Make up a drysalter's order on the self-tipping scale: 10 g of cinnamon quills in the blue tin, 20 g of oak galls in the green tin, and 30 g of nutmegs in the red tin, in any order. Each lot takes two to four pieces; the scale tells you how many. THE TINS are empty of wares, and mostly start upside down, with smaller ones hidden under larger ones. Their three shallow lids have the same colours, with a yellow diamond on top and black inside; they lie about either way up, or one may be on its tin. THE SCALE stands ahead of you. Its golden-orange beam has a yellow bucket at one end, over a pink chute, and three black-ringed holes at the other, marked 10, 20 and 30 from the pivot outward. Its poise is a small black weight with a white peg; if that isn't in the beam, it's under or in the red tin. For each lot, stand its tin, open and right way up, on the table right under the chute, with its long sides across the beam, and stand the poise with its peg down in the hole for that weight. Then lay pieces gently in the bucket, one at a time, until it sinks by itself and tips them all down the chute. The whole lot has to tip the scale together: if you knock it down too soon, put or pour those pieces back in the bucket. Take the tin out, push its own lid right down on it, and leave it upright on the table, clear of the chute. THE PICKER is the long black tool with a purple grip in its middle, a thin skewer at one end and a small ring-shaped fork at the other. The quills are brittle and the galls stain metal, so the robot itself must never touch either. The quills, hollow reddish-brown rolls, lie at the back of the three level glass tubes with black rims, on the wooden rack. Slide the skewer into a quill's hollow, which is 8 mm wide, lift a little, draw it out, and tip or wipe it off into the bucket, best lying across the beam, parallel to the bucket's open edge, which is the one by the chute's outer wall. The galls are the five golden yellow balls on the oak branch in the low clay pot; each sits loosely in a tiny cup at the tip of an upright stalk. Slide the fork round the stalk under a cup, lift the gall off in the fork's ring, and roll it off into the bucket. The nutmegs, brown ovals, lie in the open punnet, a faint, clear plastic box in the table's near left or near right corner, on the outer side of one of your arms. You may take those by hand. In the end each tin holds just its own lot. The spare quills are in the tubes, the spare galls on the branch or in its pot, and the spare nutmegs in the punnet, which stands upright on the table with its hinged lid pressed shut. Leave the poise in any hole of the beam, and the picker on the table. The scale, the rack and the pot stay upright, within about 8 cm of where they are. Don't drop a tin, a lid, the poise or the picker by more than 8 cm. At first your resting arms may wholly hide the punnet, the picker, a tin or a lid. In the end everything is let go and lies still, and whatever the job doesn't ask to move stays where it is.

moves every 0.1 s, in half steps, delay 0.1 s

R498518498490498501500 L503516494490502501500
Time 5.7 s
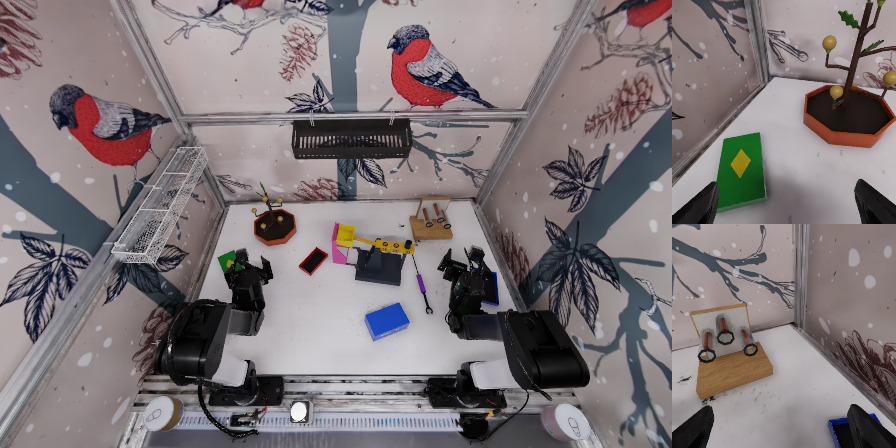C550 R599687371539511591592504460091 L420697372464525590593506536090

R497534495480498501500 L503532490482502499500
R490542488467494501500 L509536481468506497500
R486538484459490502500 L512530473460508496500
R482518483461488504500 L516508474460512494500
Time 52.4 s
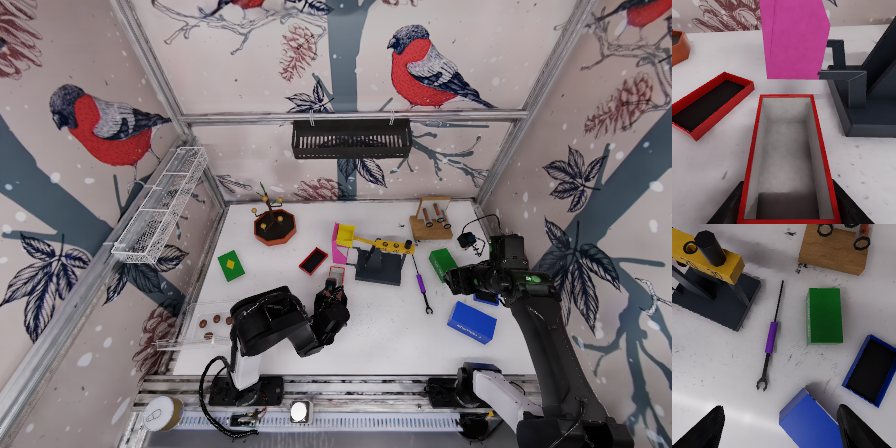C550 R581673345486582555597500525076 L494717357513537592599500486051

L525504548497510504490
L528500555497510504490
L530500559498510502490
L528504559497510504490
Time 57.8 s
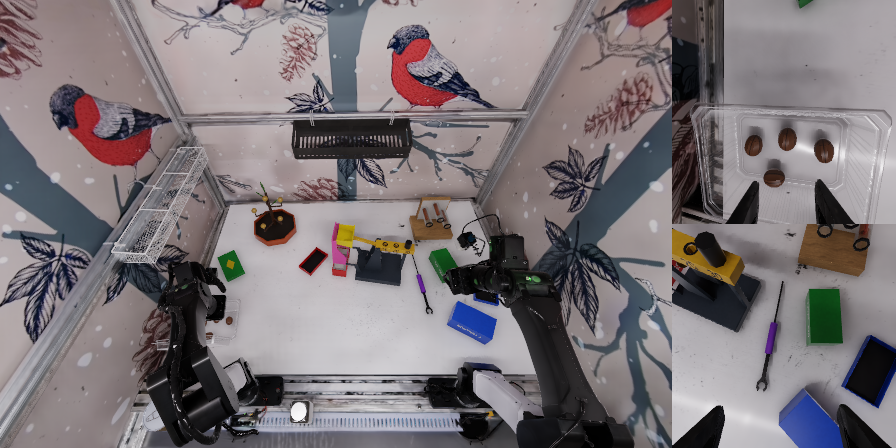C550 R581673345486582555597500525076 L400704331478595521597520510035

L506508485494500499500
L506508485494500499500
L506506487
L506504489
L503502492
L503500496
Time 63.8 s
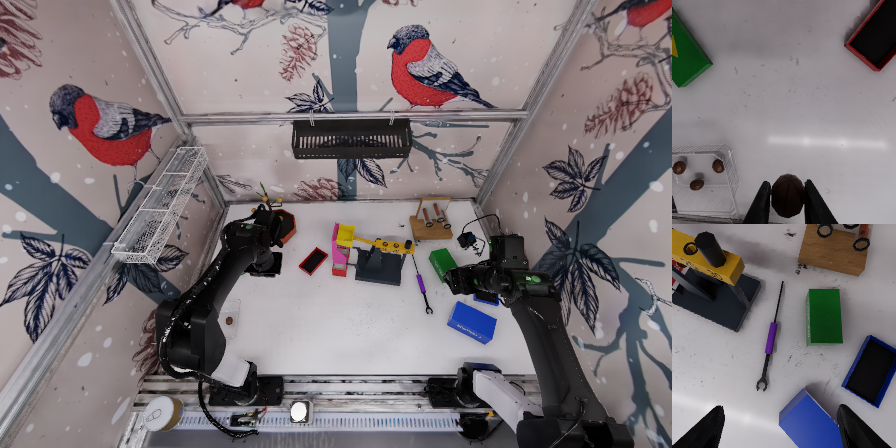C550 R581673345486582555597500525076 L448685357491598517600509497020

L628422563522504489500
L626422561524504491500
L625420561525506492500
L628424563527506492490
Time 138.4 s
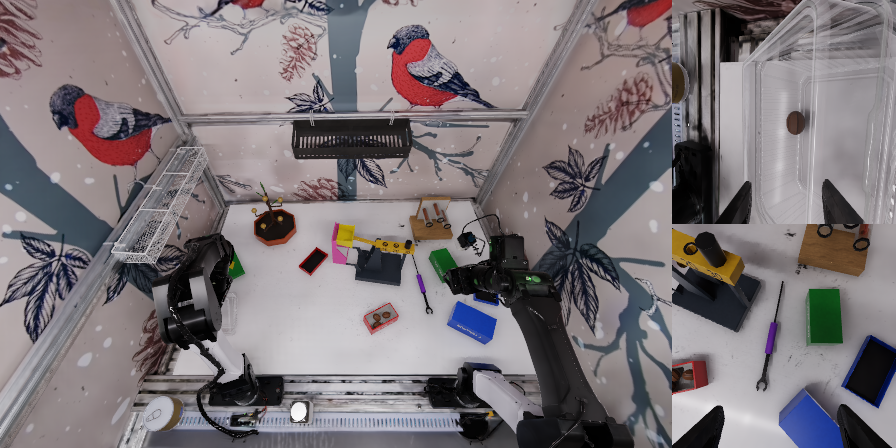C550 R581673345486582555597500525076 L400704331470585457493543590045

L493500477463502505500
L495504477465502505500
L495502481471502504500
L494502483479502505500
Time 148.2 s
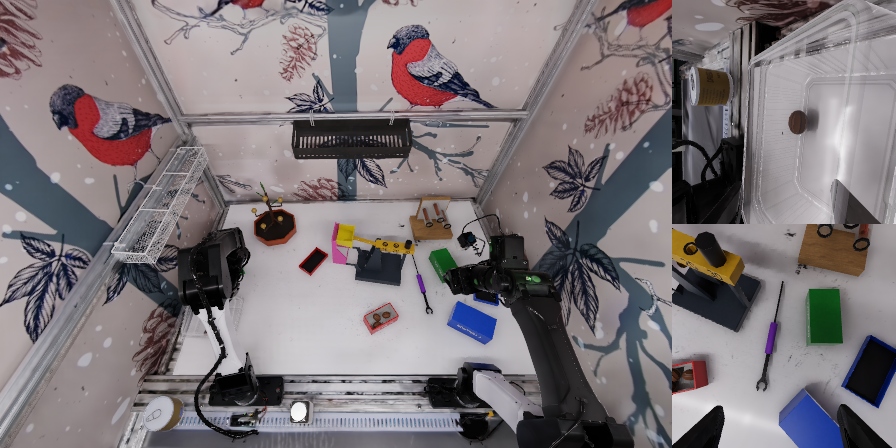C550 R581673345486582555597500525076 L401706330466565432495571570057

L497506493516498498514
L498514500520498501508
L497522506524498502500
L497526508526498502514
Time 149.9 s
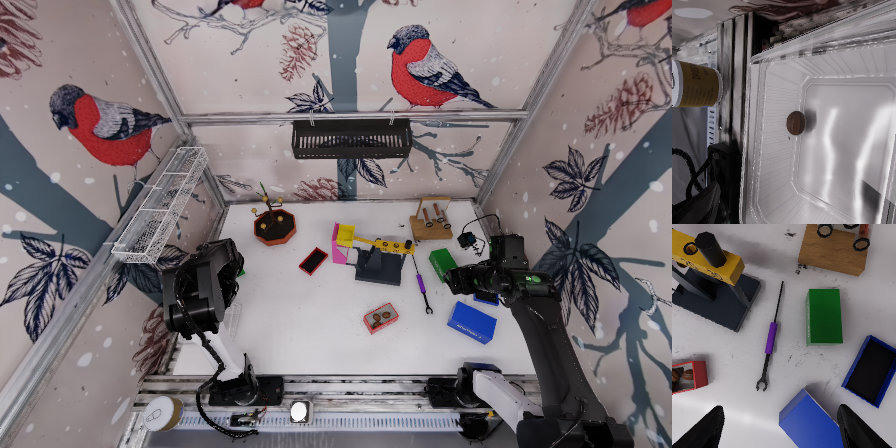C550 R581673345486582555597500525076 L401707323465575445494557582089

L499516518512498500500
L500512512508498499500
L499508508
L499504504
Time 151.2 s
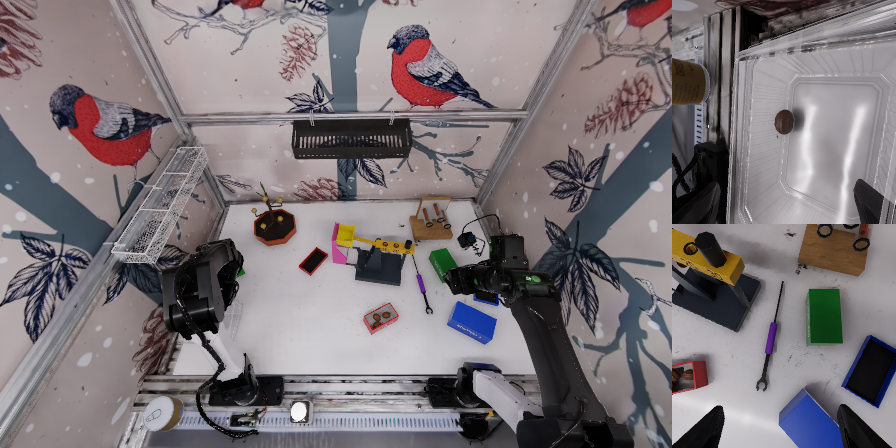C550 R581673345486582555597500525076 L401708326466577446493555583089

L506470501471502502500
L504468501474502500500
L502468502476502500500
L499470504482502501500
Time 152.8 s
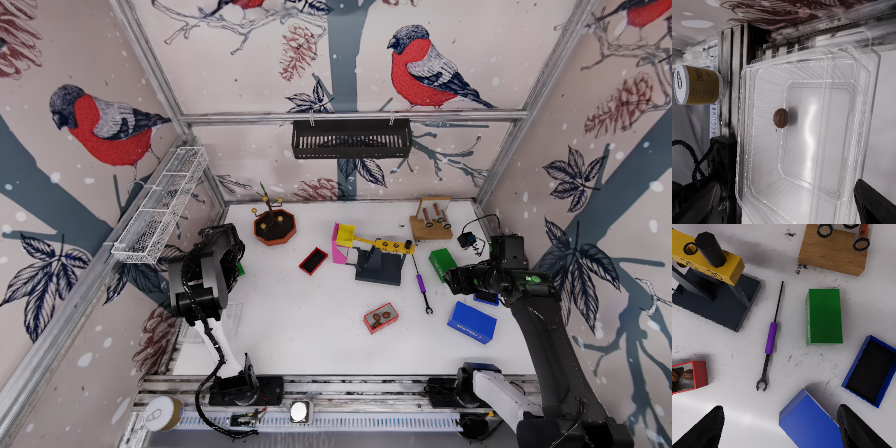C550 R581673345486582555597500525076 L401702333466574442494560580089

L499492494492502503500
L499492494494500501500
L497490490494500501500
L499492490
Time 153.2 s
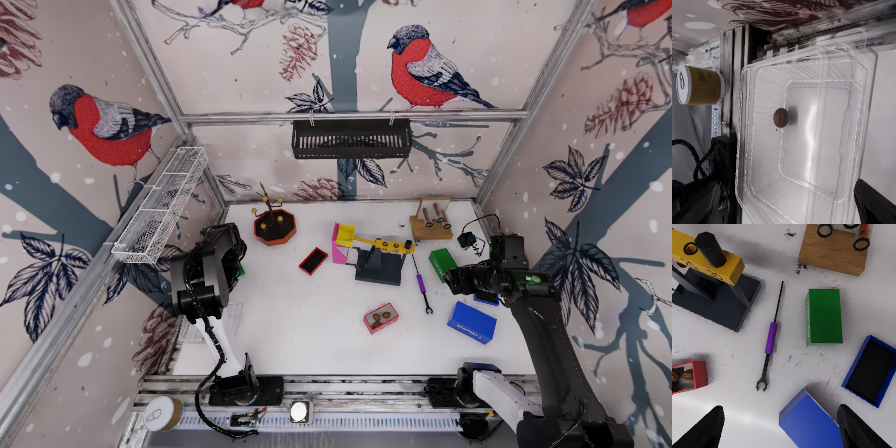C550 R581673345486582555597500525076 L401702333465573441494561579089

L499492490494500499500
L501492490494500499500
L502492488494500499500
L502494488494500499500
L502494488494500499500
L501494490494500499500
L501494490494500499500
L502494488494500499500
L502494488494500499500
L502494488494500497500
L501494490494500497500
L503494490494500497500
L503494490494500497500
L503494490494500497500
L503496494
L502498498498500498500
L500500514510500497500
L496500530525500498500
L493500549541500496500
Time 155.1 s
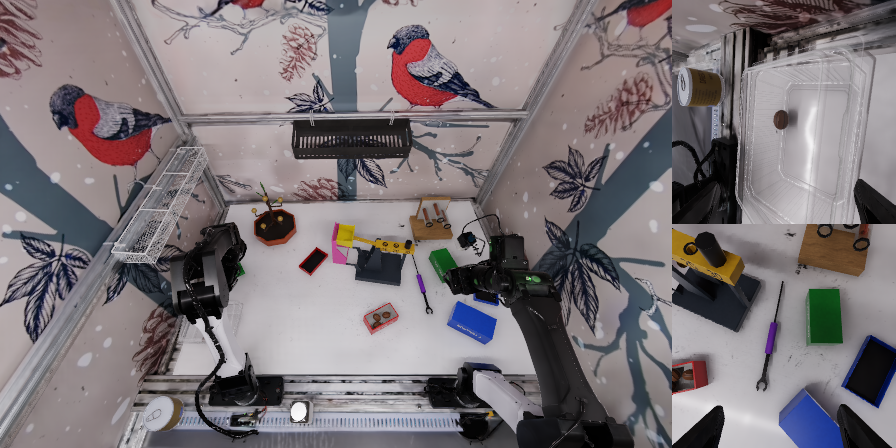C550 R581673345486582555597500525076 L401702333464573441494561579089

L492500570557502496500
L488502581575504497500
L485508591587506497500
L483510590593508498470
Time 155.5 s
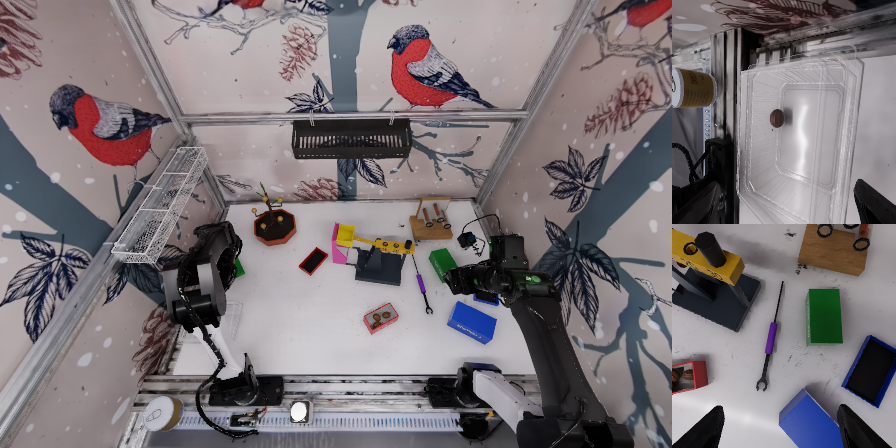C550 R581673345486582555597500525076 L401699334466582454497548588089

L480506596595508498470
L480504592589508499484
L479498590583506502500
L480498580566504504500
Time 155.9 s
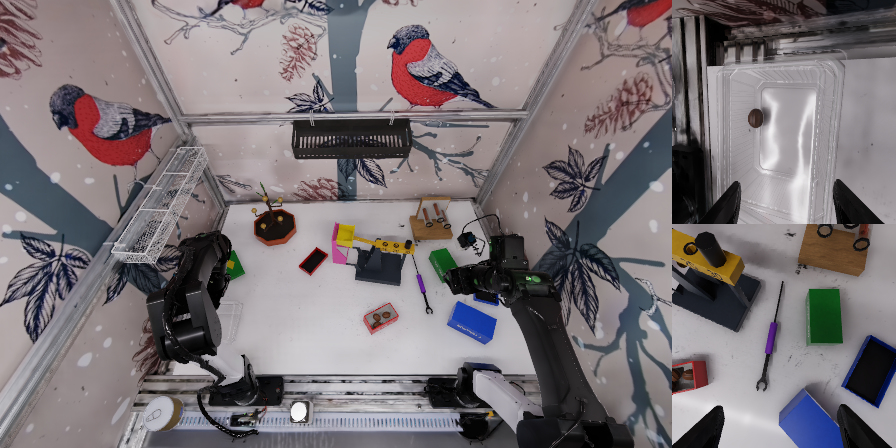C550 R581673345486582555597500525076 L400699334468592477499523597060

L481496574554502506500
L481496574546502507500
L483496574542502506500
L481494576542502506500
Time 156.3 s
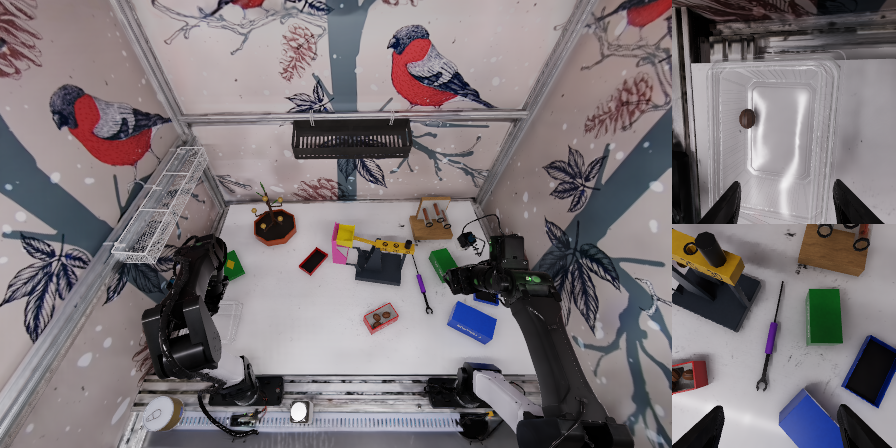C550 R581673345486582555597500525076 L400699333469594483499517598060

L481494576541500508500
L481494576539500508500
L481494576539500508500
L481492572537502507500
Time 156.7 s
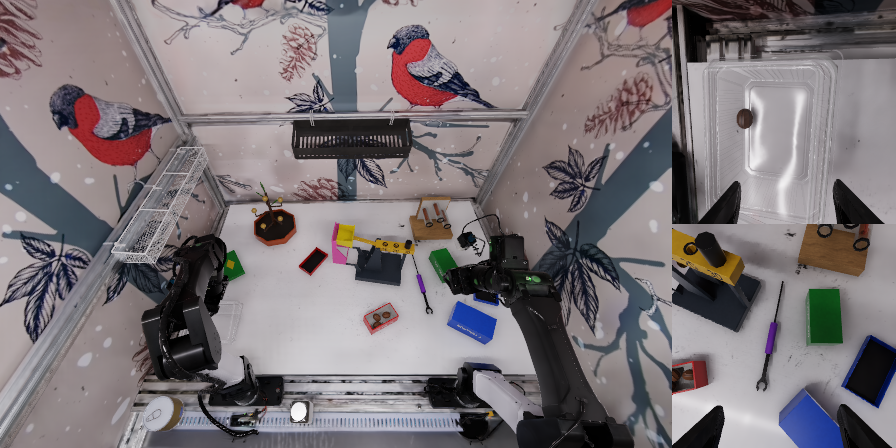C550 R581673345486582555597500525076 L400699335469594486499515599060

L482494566533500507500
L483494558529500506500
L485498550523500507500
L488498543519502507500
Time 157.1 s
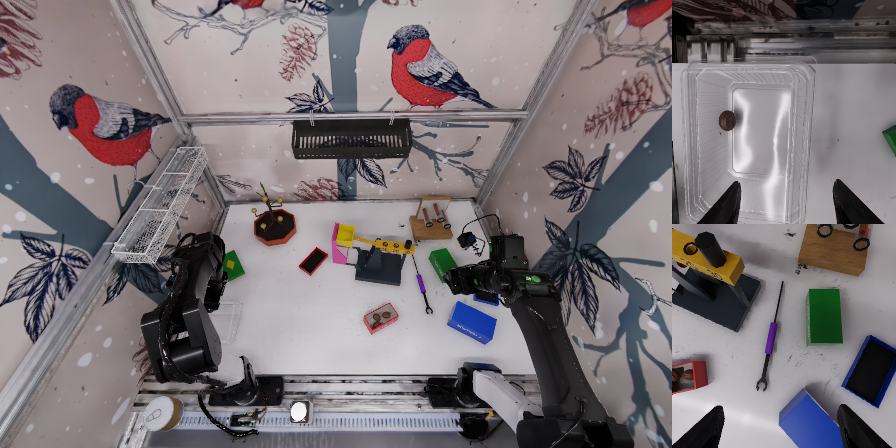C550 R581673345486582555597500525076 L399698339468595494498506600060

L489498533515502506500
L493498523510500503500
L496498514
L499500506
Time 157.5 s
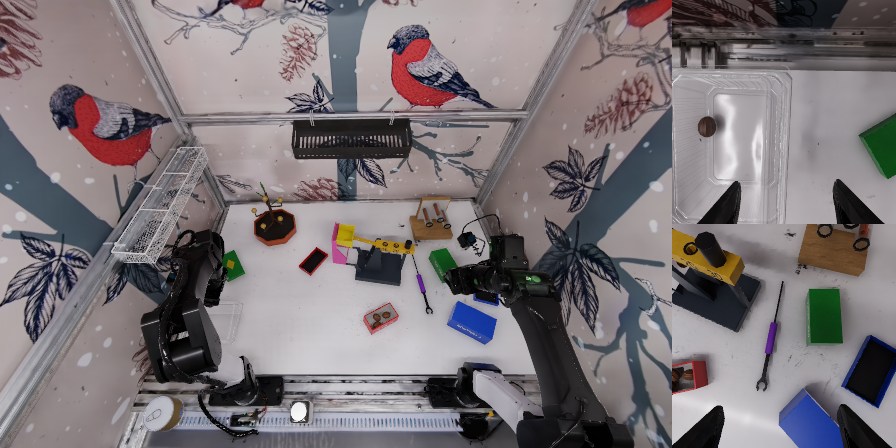C550 R581673345486582555597500525076 L398698343467594499499500600060

hold
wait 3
L497502504500504500500
L497502510502506502500
L496514514504512503500
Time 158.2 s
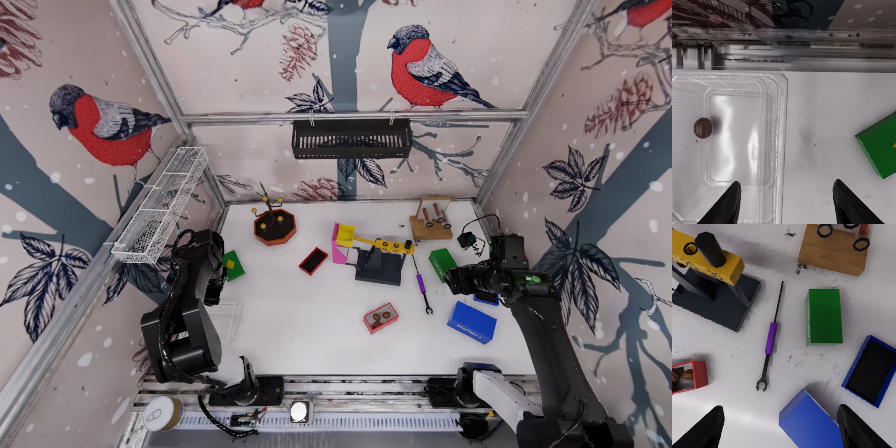C550 R581673345486582555597500525076 L398698343466594501499499600060

L496526516504516503500
L499536510500512500500
L503536510500508500500
L505532509
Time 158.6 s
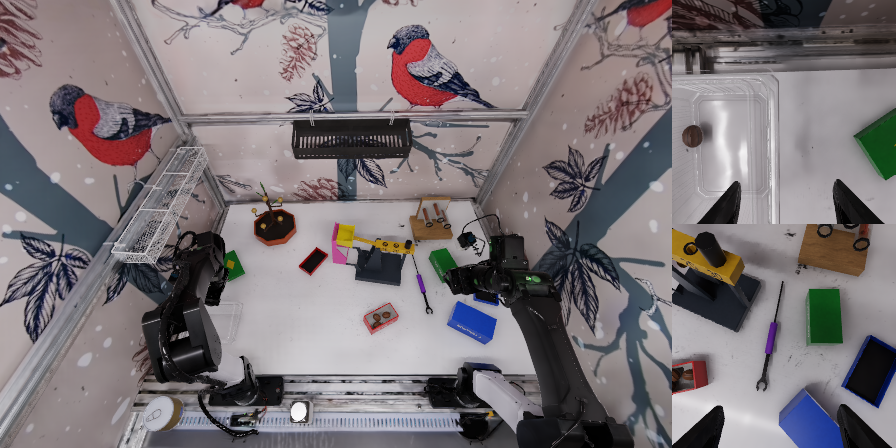C550 R581673345486582555597500525076 L398701344466594503504498600060

L503532505
L504532503
L504532503
L504530501496502497500
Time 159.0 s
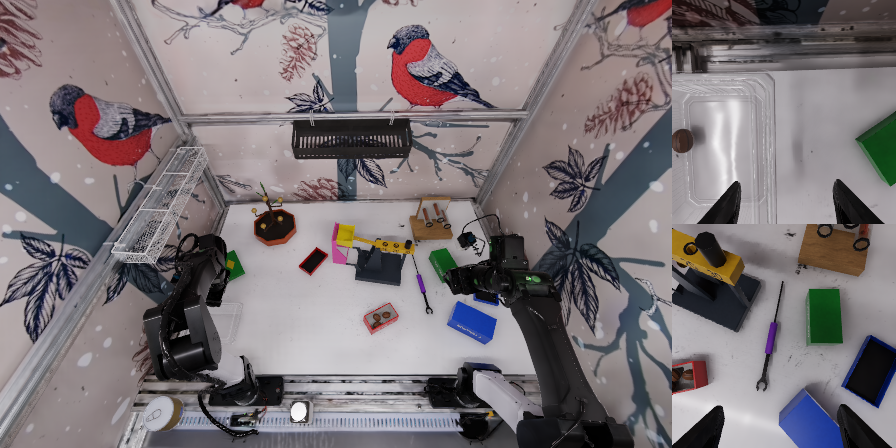C550 R581673345486582555597500525076 L397705345465594504504498600060

L504526501
L504520499496502497500
L507516497
L507516497
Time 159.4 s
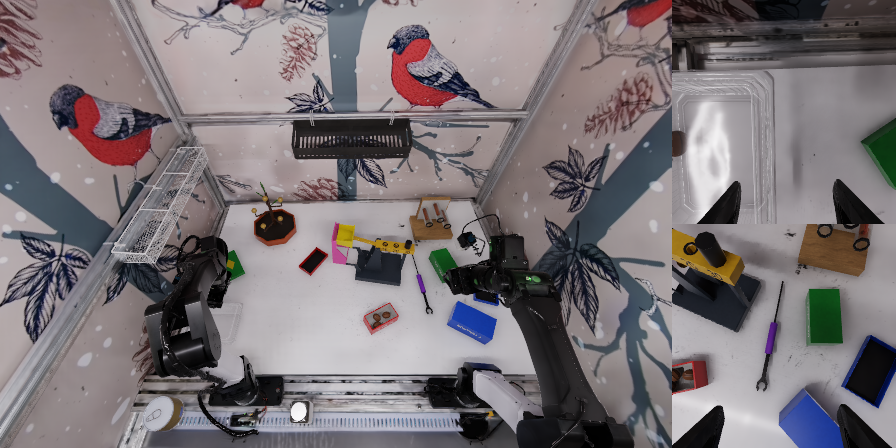C550 R581673345486582555597500525076 L397706345466594503504498600060

L507516497
L507516497
L507514497
L507514497
L507514497
L505514497
L505514497
L505514497
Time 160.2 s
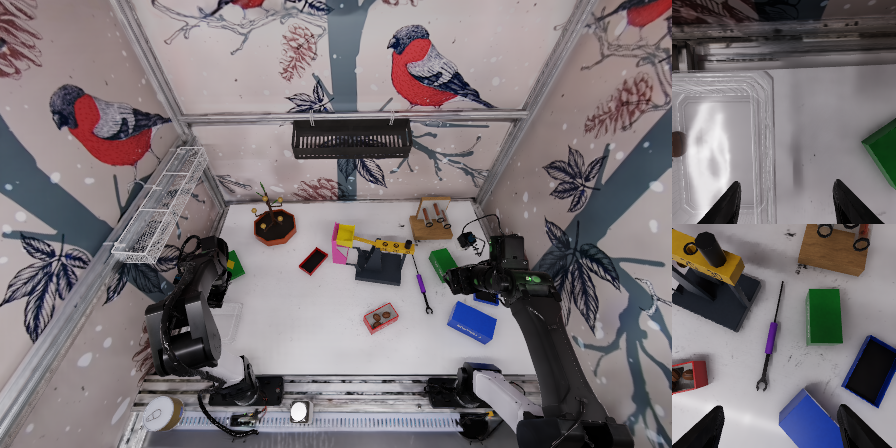C550 R581673345486582555597500525076 L397707345465594503505499600060

L505514497
L508512489493500495500
L511510481489500494500
L511486479489502494500
L511464479487504492500
L515444494493512495500
L514428518502522498500
L526438540514542504500
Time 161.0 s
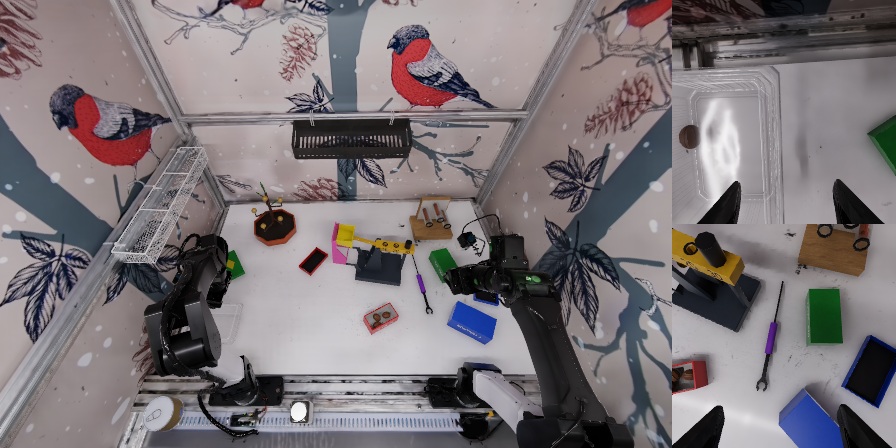C550 R581673345486582555597500525076 L399703345467594500509503600060

L541450552521558507500
L560466557523574507520
L572480559525584508520
L578490558523588509511
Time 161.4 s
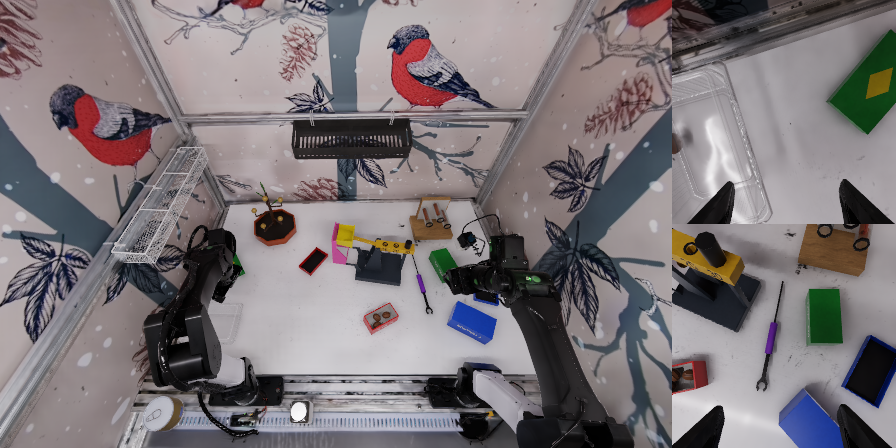C550 R581673345486582555597500525076 L408700351469593518541497591079

L582490561525590510500
L583486565529590508500
L583484567529590508500
L585482565531592509500
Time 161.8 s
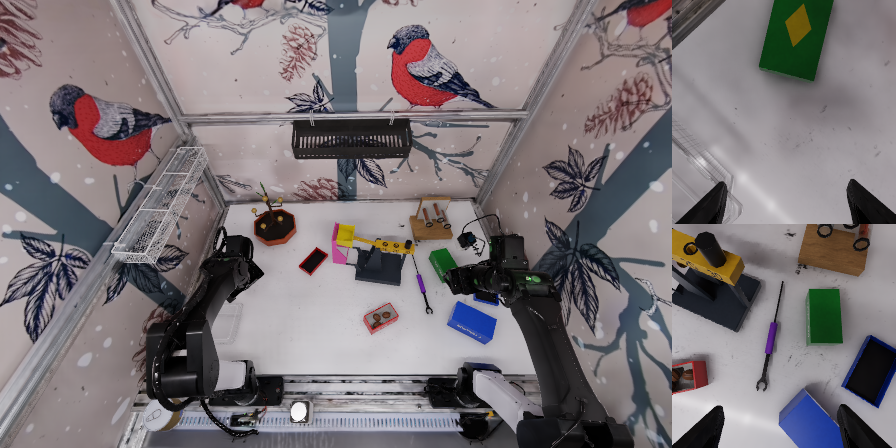C550 R581673345486582555597500525076 L422703356480591535577493564079

L589480566533592509500
L592480564533592507500
L594478564535592507500
L596478563535594507500
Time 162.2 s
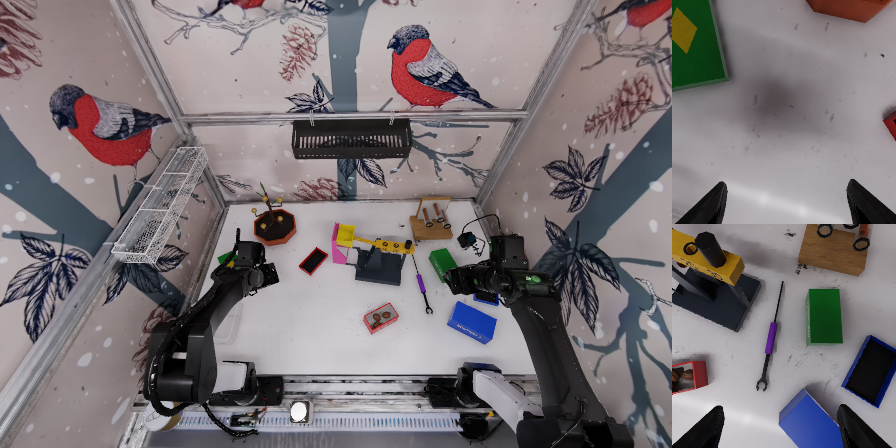C550 R581673345486582555597500525076 L435706361497587548597491523079

L599484559535594507500
L599490553533594507500
L598492551534592505500
L592492548532586505500
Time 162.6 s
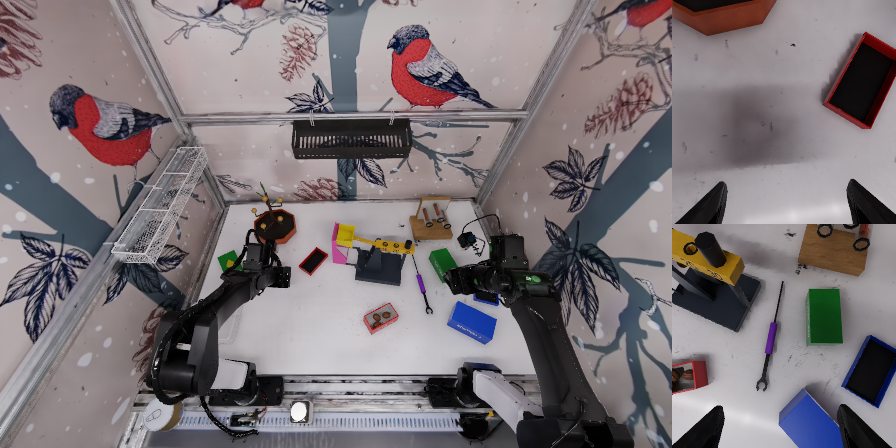C550 R581673345486582555597500525076 L448709366517583553597494478079

L586492545532582503500
L573488541528566502500
L563480542526554500500
L547470539523534497500
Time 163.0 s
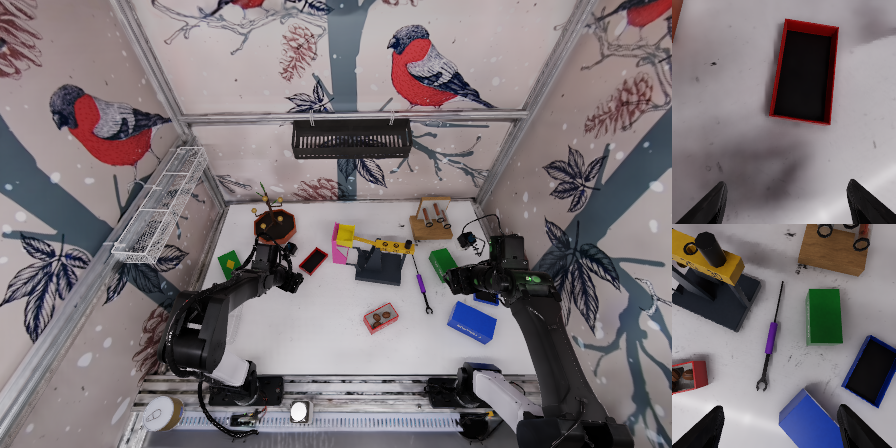C550 R581673345486582555597500525076 L458715368532582547585497447079

L532464541519520495500
L521462535517512494500
L515462533515508494500
L514464530515506494500
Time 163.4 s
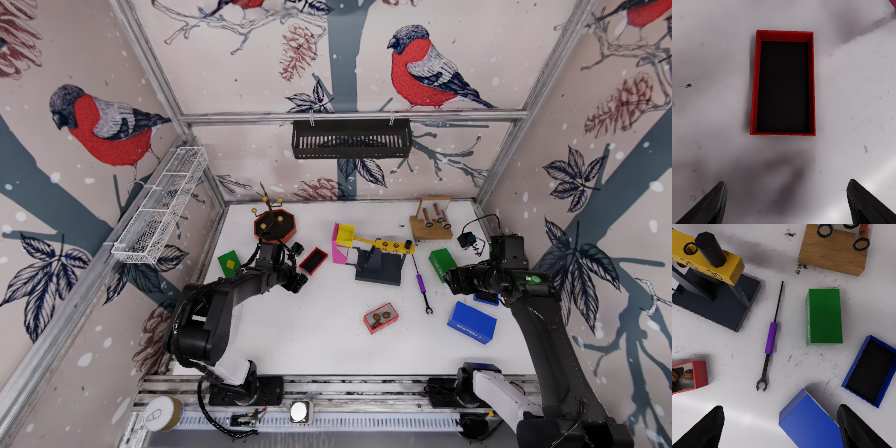C550 R581673345486582555597500525076 L460715369536581546581498441079

L512464528513504494500
L512464530513504494500
L510468526513504494500
L506480517508502497500
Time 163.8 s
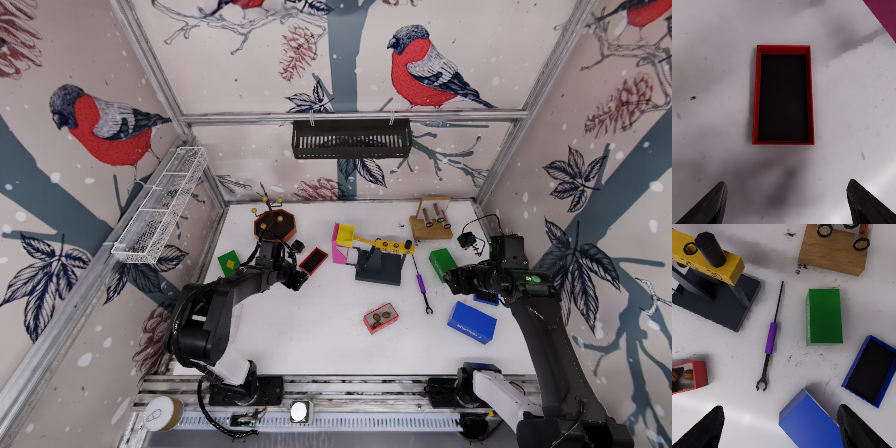C550 R581673345486582555597500525076 L462712372538578549580499440079

L501490506
L500496502
L500496502
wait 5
L499496506504498499500
L500494512506498499500
L510510528508498497500
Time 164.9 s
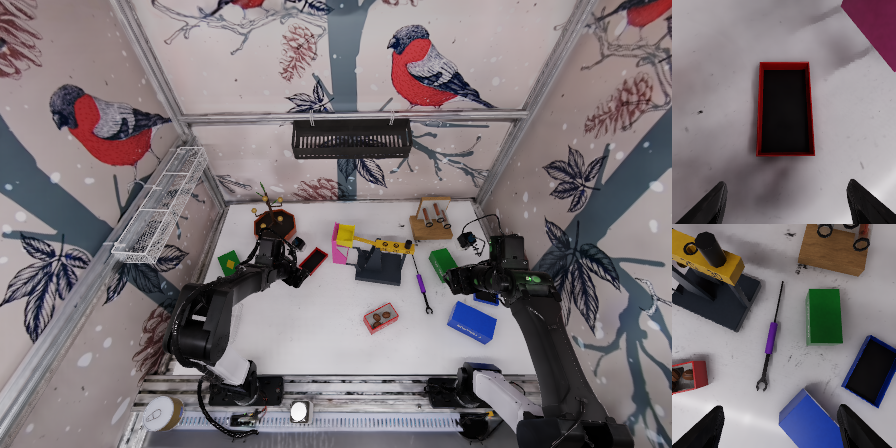C550 R581673345486582555597500525076 L462711374539577551579500439079

L521528539508496497500
L528552545504498499500
L532566541
L525554534500498502500
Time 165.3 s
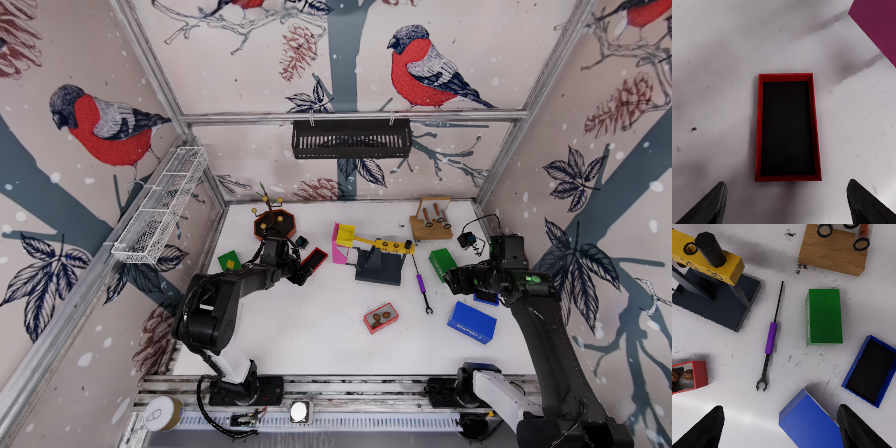C550 R581673345486582555597500525076 L466717378540576551578500438079

L517542525498496502500
L508526515
L501520508
L498520500
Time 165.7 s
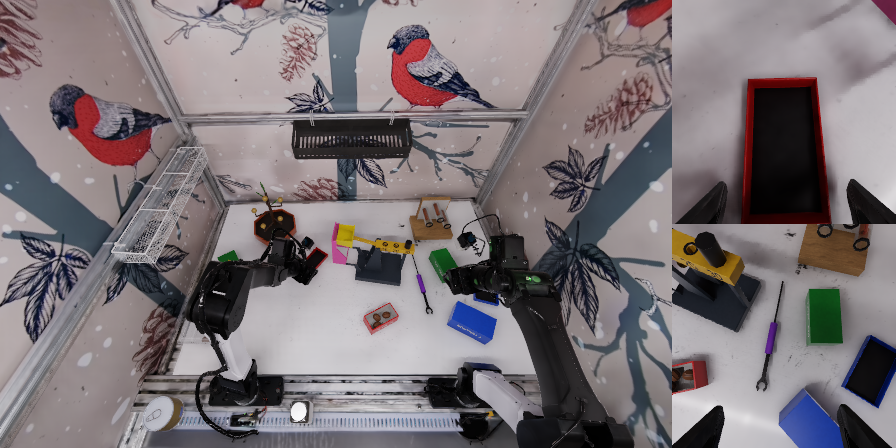C550 R581673345486582555597500525076 L469721381541576551578500438079

L498518498
L499518496495498503500
L497520495493498503500
L497520495493498503500
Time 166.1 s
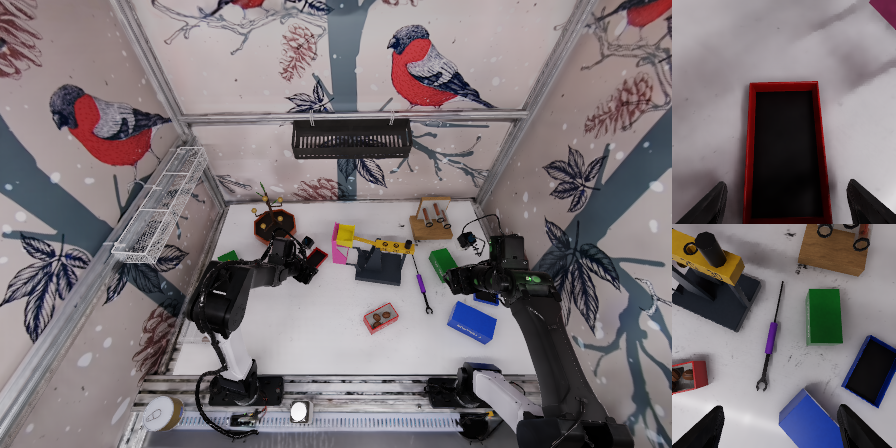C550 R581673345486582555597500525076 L469721382541575552579500438079

L497518495495498503500
L497510495
L499506496
L499504496
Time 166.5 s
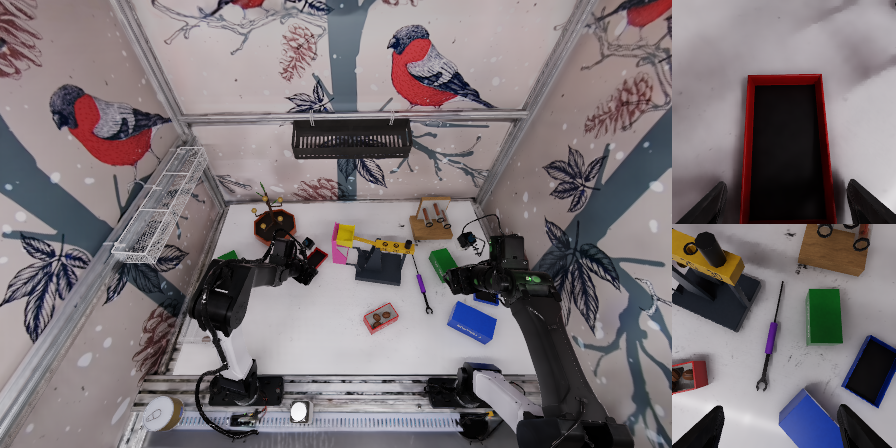C550 R581673345486582555597500525076 L469723382539576551579501439079

L498504498
L499504496
L501504496
L501502496
L499504496
L499504496
L499502496
L498502498
L498502498
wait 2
L500502498500500500471
L500502498500500500471
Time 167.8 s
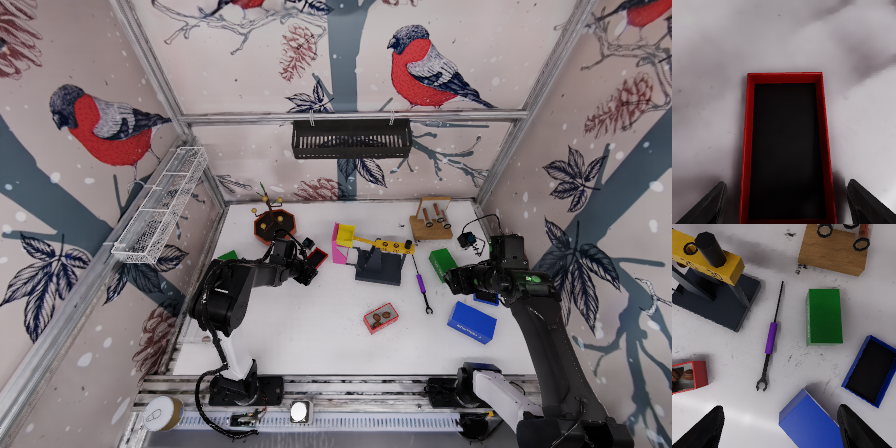C550 R581673345486582555597500525076 L469723381539577551579500439066

L500502500500500500484
L500500500500500500493
L500500500500500500493
L500502500500500500493
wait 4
R495498503499500504506 L499502494496500499490
R489496504501500508506 L497504490494500501490
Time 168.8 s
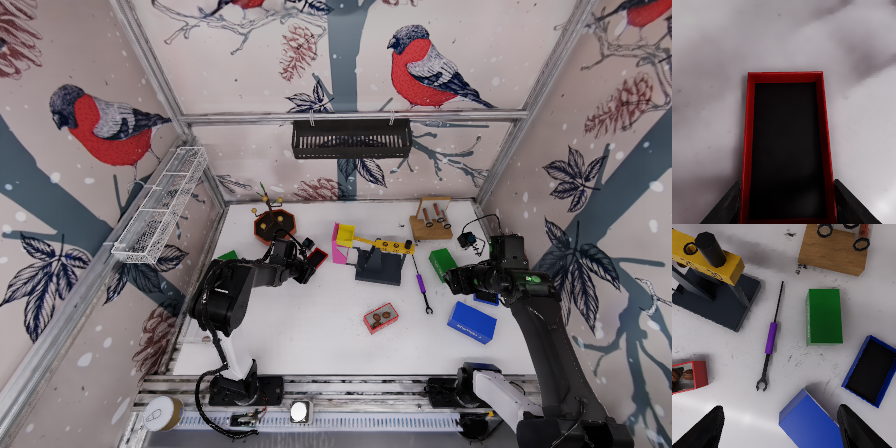C550 R581673345486582555597500525078 L469723381539577551579500439058

R468488511505500523500 L500484486492500499490
R449478517509500538500 L500466484490498497490
R419464527514500559500 L504432484491494480490
R394452531517498575500 L509402491495492465490
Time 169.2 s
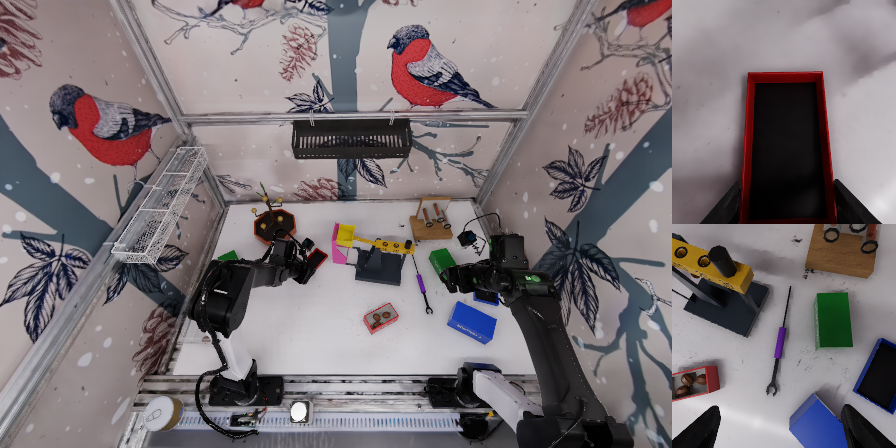C550 R577671347476578557596512524081 L468722379539579548580497440058

R376444532519494588500 L516368498504486444490
R370434531521492594500 L518348503511482427490
R373428528521488594500 L519342493510480419490
R377424526521486592500 L522340487510482415490
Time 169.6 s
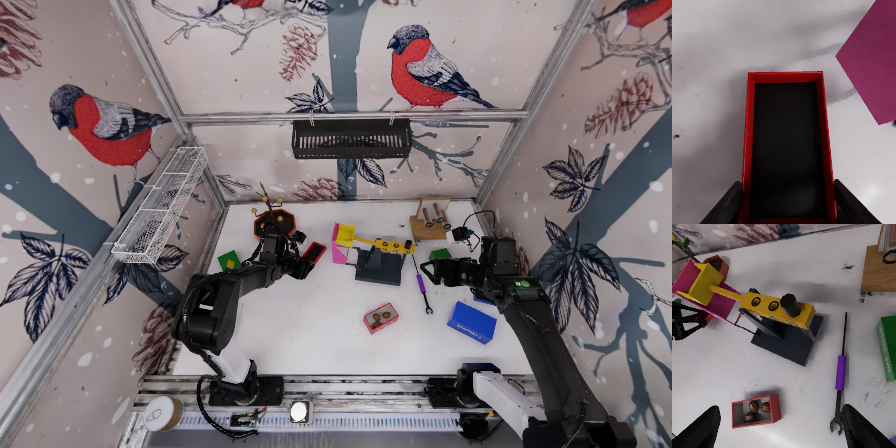C550 R559667351447558561584547528081 L469706378553566553582476448058

R392426523518486584500 L533334483511484413490
R402428520519486576500 L539328479513488413490
R417428516518488569500 L548330477512492415490
R423430513517488563500 L552332475514494417490
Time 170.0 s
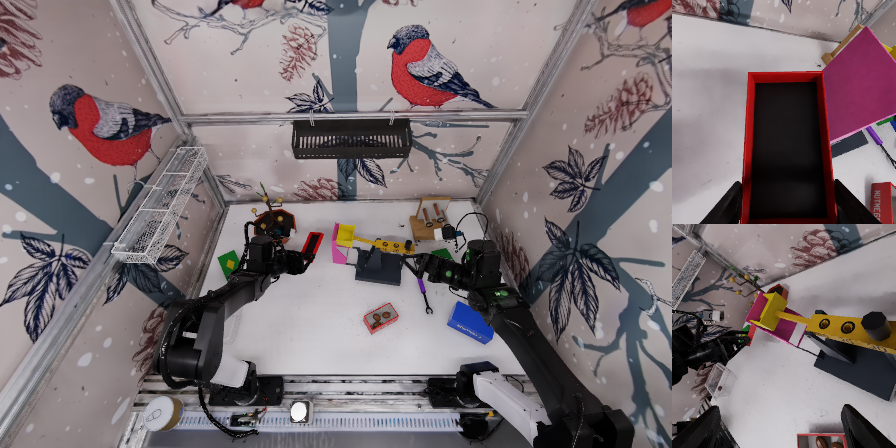C550 R544663353426532559560573534081 L473688374568541561572445457058

R432432510515488561500 L561338471514496419490
R436432507516488559500 L568340463514498419490
R443434504516488557500 L577342459514502417490
R447432500516488555500 L577342457512500415490
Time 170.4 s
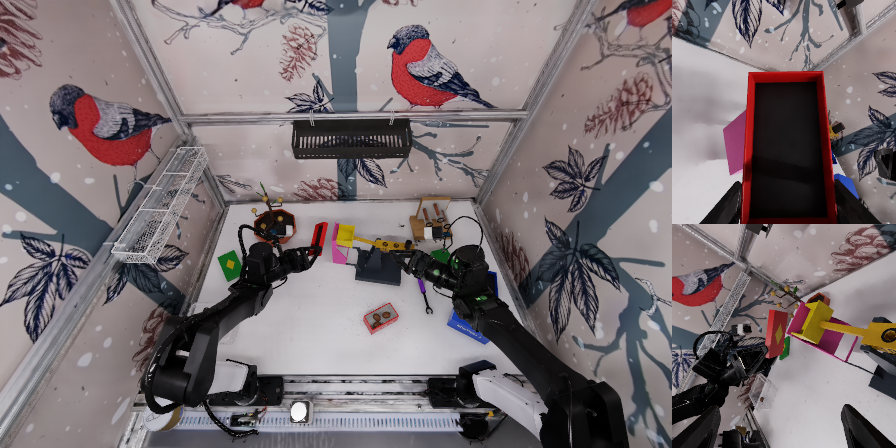C550 R533659354417511555537585538081 L484672368578515561548423459058

R452430497518490555500 L577356457512500421490
R456430494518492555500 L571370458509500425490
R459436492516494555500 L560396464507500436490
R462442494515496553500 L551420471504498446490
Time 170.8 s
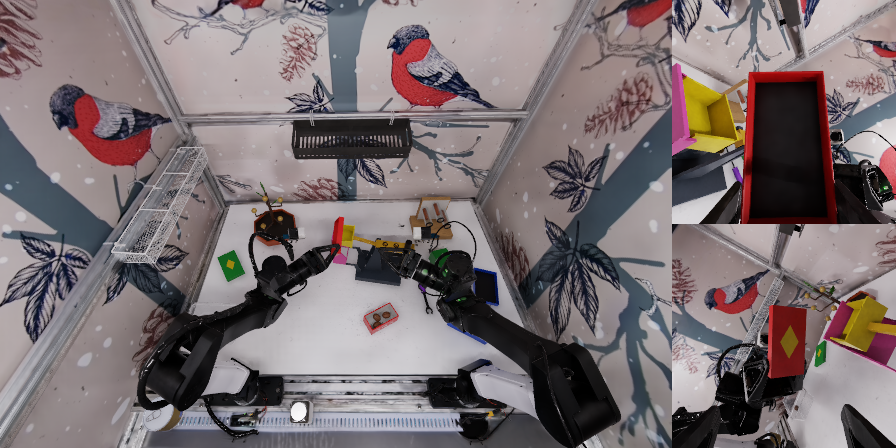C550 R524656354414491550514590541081 L500660359581491557519411458058

R466458497510496544500 L538438477504498460490
R470476500505498537500 L529448482507498469490
R480490499503500523500 L514458490507498479490
R488500498500500512500 L505464495510498487490
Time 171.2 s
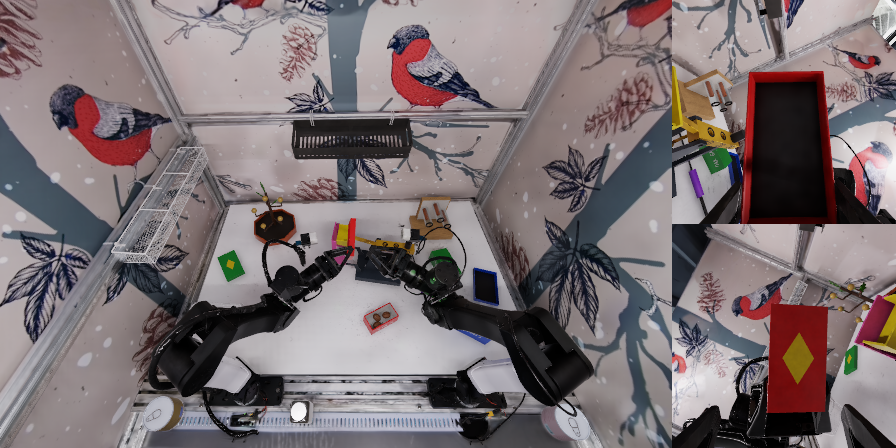C550 R517655354414479547499592540081 L507658356581483556507408461058

R498496498501502506500 L498464498510498489490
R500494498 L496464497511498492490
L496464497511498492490
L496466497511498492490
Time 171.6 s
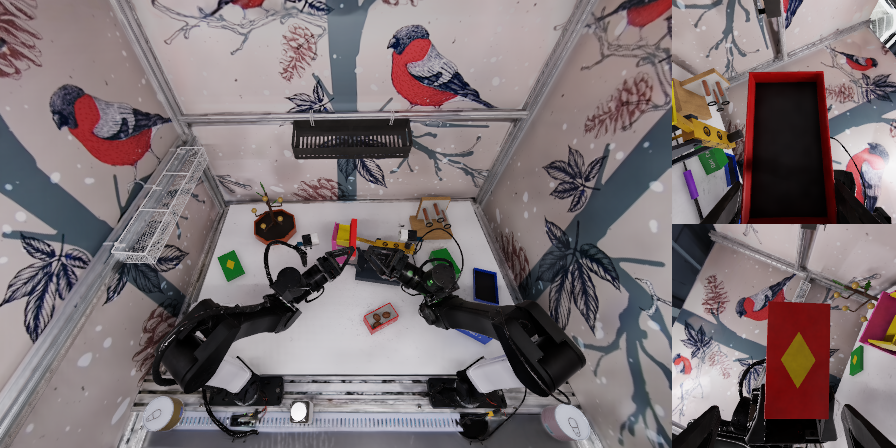C550 R517655354414477547498592540081 L507658356581482556506408461058

L496466497509498491490
L496466497509498491490
L498470498509498493490
L498474498507498495490
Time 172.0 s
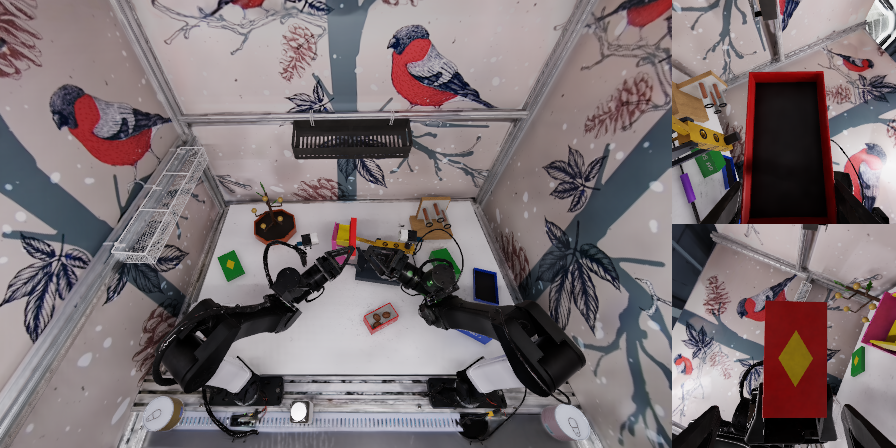C550 R517655354415476547497591541081 L507656356580479556505409460058

L498478498507500497490
L498482500
L498482500
L498484500
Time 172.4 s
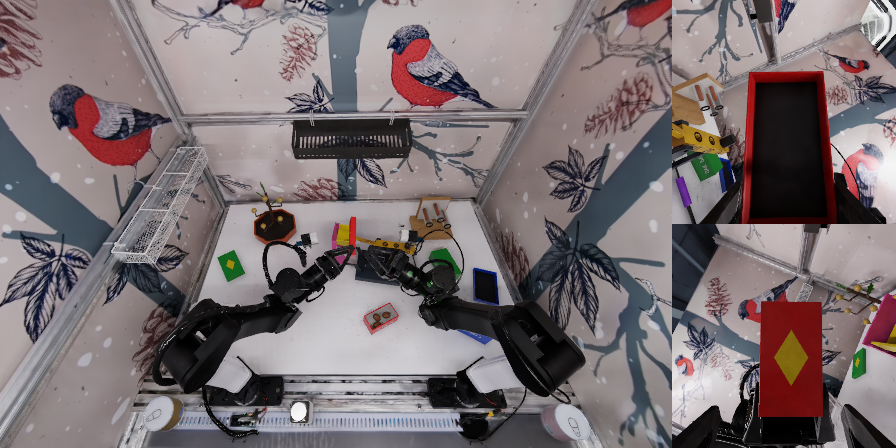C550 R517655354415476547497591541081 L507655355580478556504409458058

L500490500
hold
hold
L500504500
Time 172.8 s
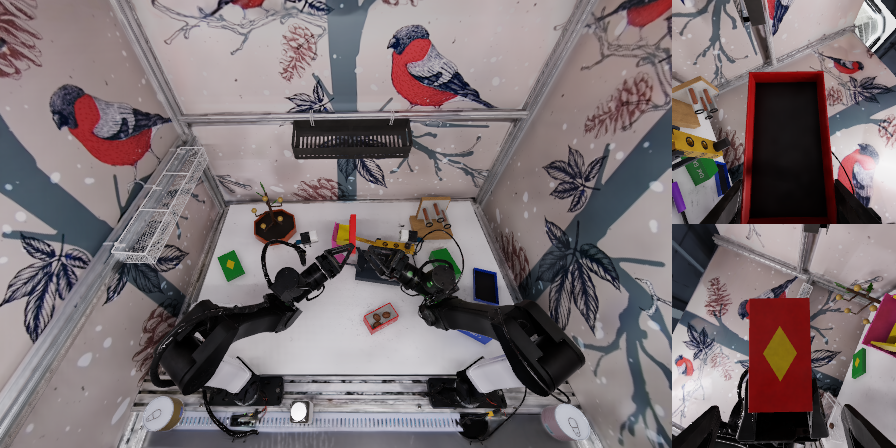C550 R517655354415476547497591541081 L507653355579476556503410457058

L500504500
L502504500
L502504498
L502504498
L500504500
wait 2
L502504498
L502504498
R499502504
R497502508500502498500
R483496518
R468486526502504498500
R459478530504504501500
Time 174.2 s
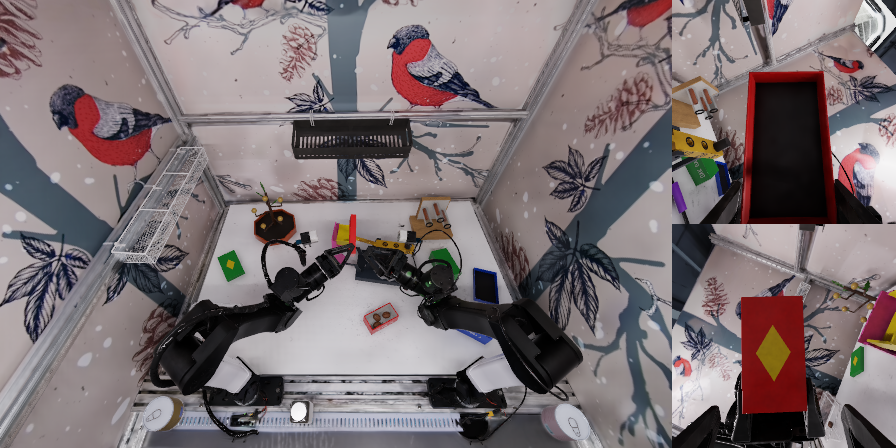C550 R515656355415477547497592539081 L507653355580476556503410457058

R461474531506506501500
R469478530506506501500
R474480528504506499500
R478480523504504499500
